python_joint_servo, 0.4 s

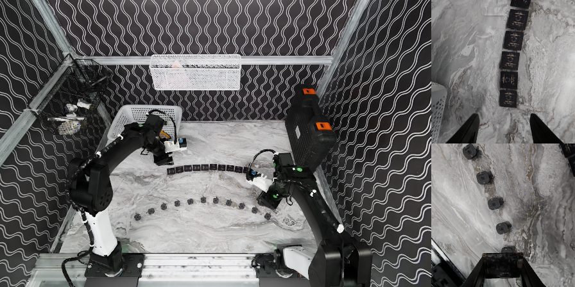R joints 5 68 52 -65 -16 -46, 208 -242 126, 13 29 -95, 79 -61 -7, 37. L joints -17 111 92 -54 14 59, 404 143 121, 19 -31 -93, -96 -24 -12, 56. Camera -125 -62 879, 63 0 -78, 0 -100 0
right.servo_j([0.088, 1.183, 0.913, -1.127, -0.279, -0.803])
right.gripper.move(0.037)
left.servo_j([-0.303, 1.937, 1.608, -0.945, 0.249, 1.027])
left.gripper.move(0.056)

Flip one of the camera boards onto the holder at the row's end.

right.servo_j([0.107, 1.208, 0.839, -1.161, -0.057, -0.954])
right.gripper.move(0.032)
left.servo_j([-0.344, 2.161, 1.825, -1.180, 0.043, 1.008])
left.gripper.move(0.057)
